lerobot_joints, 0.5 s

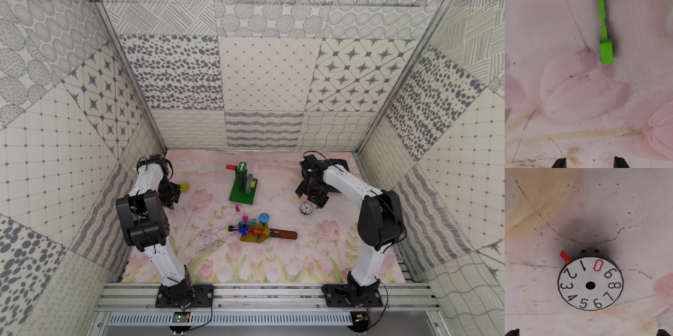R joints 20 109 88 -67 2 58, 346 -189 98, 4 -2 -100, -63 -78 -1, 78. L joints 17 108 87 -71 0 -50, 328 406 98, -4 -2 -100, 93 -38 -2, 32. Camera -116 76 888, 64 -1 -77, 0 -100 2
{"right_j1.pos": 19.5, "right_j2.pos": 108.9, "right_j3.pos": 88.0, "right_j4.pos": -67.0, "right_j5.pos": 2.0, "right_j6.pos": 57.9, "right_grip.pos": 87, "left_j1.pos": 17.1, "left_j2.pos": 107.5, "left_j3.pos": 86.8, "left_j4.pos": -70.7, "left_j5.pos": 0.3, "left_j6.pos": -50.5, "left_grip.pos": 35}

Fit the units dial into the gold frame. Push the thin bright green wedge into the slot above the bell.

{"right_j1.pos": 19.4, "right_j2.pos": 109.6, "right_j3.pos": 88.3, "right_j4.pos": -68.3, "right_j5.pos": 0.7, "right_j6.pos": 57.0, "right_grip.pos": 88, "left_j1.pos": 20.4, "left_j2.pos": 113.7, "left_j3.pos": 90.4, "left_j4.pos": -65.1, "left_j5.pos": -0.2, "left_j6.pos": -56.2, "left_grip.pos": 34}
